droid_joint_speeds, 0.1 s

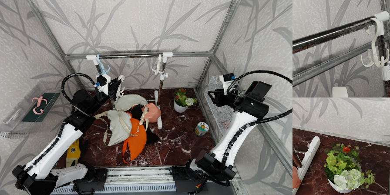R joints -42 79 107 -72 -50 -35, 301 -405 431, 86 26 -44, 28 -96 -2, 42. L joints -29 69 72 8 9 11, 335 87 496, 77 -61 20, -57 -79 -23, 12. Camera -116 -52 897, 65 0 -76, -2 -100 -1

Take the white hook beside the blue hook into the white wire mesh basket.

[0.28, -0.18, -0.21, -0.07, -0.14, -0.14, 0.55, 0.17, -0.04, 0.03, -0.38, 0.57, 0.04, 1.00]
